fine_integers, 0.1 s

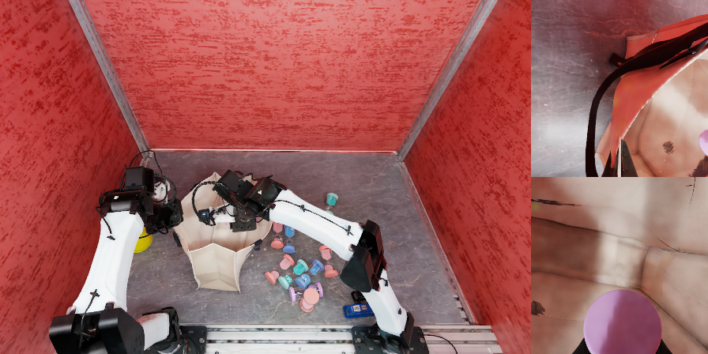R 296 132 189, 35 30 -89, 91 14 40, 35. L 278 294 206, 41 -24 -88, 20 -92 34, 2. Camera -120 58 888, 63 -2 -77, 0 -100 2
29626,13180,18919,18796,23076,7046,3514,27812,29429,20608,27572,3804,5463,224

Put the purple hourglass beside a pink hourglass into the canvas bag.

32687,14812,14131,20245,22055,7677,3104,27804,29428,20604,27576,3805,5452,0
